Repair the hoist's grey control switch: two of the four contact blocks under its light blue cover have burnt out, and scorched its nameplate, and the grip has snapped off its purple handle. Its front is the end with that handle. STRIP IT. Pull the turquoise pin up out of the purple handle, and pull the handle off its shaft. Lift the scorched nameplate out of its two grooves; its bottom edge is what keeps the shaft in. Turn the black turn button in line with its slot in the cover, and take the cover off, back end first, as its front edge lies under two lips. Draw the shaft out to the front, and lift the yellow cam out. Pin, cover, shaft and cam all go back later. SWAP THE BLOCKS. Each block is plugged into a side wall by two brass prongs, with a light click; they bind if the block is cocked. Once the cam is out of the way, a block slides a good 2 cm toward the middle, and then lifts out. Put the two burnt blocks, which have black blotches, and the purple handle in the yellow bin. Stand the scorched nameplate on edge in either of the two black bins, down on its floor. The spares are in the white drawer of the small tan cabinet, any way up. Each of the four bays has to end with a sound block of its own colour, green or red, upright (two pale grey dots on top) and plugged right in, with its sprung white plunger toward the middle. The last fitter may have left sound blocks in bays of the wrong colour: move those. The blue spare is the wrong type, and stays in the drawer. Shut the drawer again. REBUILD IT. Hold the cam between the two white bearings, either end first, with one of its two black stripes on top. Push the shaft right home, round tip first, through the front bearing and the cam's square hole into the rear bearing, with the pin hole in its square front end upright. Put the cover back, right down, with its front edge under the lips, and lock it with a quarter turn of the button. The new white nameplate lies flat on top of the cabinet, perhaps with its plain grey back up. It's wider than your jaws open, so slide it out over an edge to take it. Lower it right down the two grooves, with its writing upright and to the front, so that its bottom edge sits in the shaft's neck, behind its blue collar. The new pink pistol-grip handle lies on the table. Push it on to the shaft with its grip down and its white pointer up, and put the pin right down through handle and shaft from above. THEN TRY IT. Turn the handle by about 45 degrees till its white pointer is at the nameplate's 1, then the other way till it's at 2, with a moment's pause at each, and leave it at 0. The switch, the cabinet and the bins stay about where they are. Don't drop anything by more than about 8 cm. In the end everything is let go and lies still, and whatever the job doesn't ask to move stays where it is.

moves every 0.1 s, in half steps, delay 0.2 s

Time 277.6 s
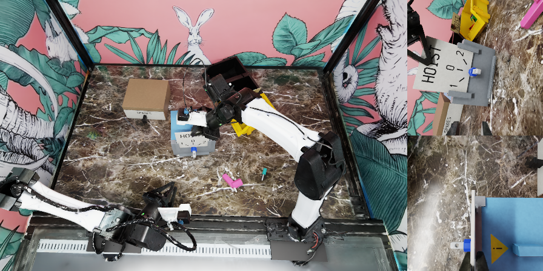C562 R488679342435576493489500599005 L476688304547532583518588456021

R498496501 L585498506466546526500
R498496501 L589492507466548520500
R499496502 L587490507465548518500
R513470503 L580494505467546517506
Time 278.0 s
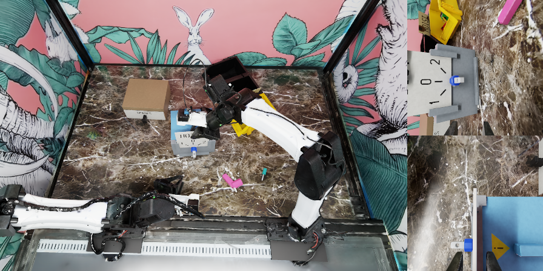C562 R488679342435576493489500599020 L483692310546554570498580440023

R530444504 L573492503469544517506
R532434502 L558490499476536511500
R548422508502510499500 L555488504476534511500
R562422506499520498500 L554492508473534516500
